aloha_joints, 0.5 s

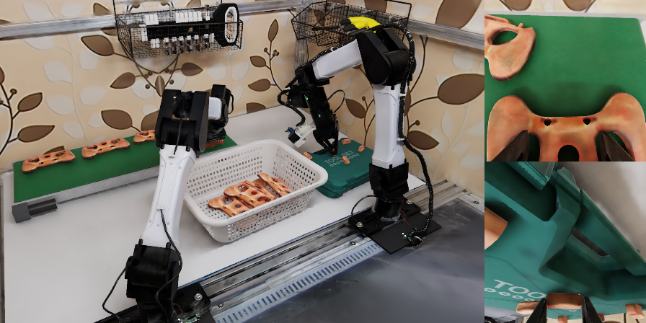R joints 2 103 71 -75 16 -43, 251 -338 74, -27 -28 -92, 74 -68 -1, 30. L joints -40 142 117 -26 -27 -31, 529 -28 64, 73 -1 -68, 0 -100 1, 60. Camera -474 383 634, 74 -42 -52, -49 -87 -1
[-0.704, 2.486, 2.044, -0.455, -0.478, -0.533, 0.66, 0.030, 1.803, 1.241, -1.313, 0.285, -0.747, 0.33]

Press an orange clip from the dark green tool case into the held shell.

[-0.526, 2.405, 2.080, -0.819, -0.234, -0.444, 0.66, 0.030, 1.803, 1.243, -1.315, 0.285, -0.747, 0.00]
